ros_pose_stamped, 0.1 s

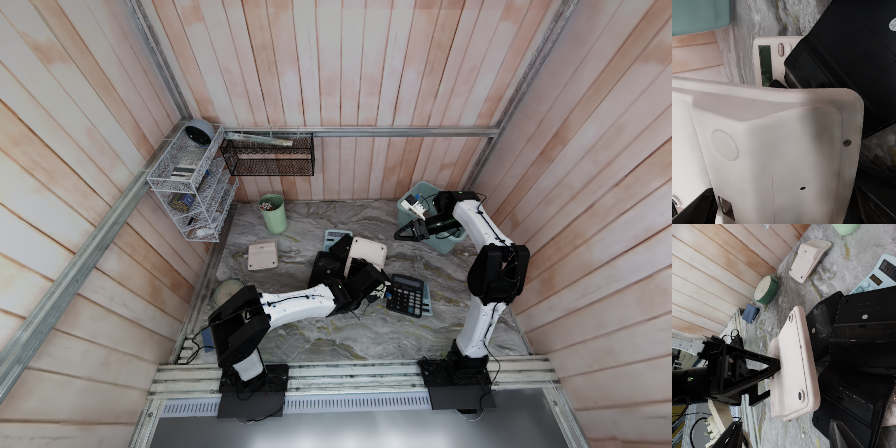R 361 -153 236, -5 92 -40, 64 -28 -72, 49. L 283 -28 138, 75 -24 -61, -56 24 -79, 78. Camera -120 66 893, 63 -2 -78, -3 -100 0
right_pose: {position: {x: 0.3607, y: -0.1528, z: 0.2363}, orientation: {x: -0.782, y: -0.297, z: -0.165, w: 0.523}}
right_gripper: {position: 0.0494}
left_pose: {position: {x: 0.2828, y: -0.0280, z: 0.1379}, orientation: {x: -0.508, y: 0.739, z: -0.350, w: 0.270}}
left_gripper: {position: 0.0778}

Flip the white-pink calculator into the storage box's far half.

right_pose: {position: {x: 0.3524, y: -0.1399, z: 0.2379}, orientation: {x: -0.766, y: -0.267, z: -0.150, w: 0.565}}
right_gripper: {position: 0.0498}
left_pose: {position: {x: 0.2996, y: -0.0363, z: 0.1796}, orientation: {x: -0.528, y: 0.682, z: -0.416, w: 0.286}}
left_gripper: {position: 0.0547}
